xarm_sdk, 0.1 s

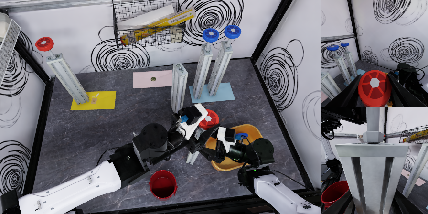R 254 -119 229, 33 94 3, 94 -33 0, 61. L 254 -122 382, 52 -85 -1, -85 -52 -1, 58. Camera 15 4 865, 50 1 -87, -1 -100 -1
right.set_servo_cartesian([254.5, -119.0, 229.2, 8.0, -88.0, -117.3])
right.set_gripper_position(555)
left.set_servo_cartesian([253.9, -122.2, 381.7, -131.1, -89.2, -107.6])
left.set_gripper_position(529)

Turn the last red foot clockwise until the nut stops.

right.set_servo_cartesian([251.3, -117.5, 225.2, 7.8, -88.6, -115.6])
right.set_gripper_position(361)
left.set_servo_cartesian([239.5, -123.4, 381.6, -89.8, -89.7, -162.3])
left.set_gripper_position(354)
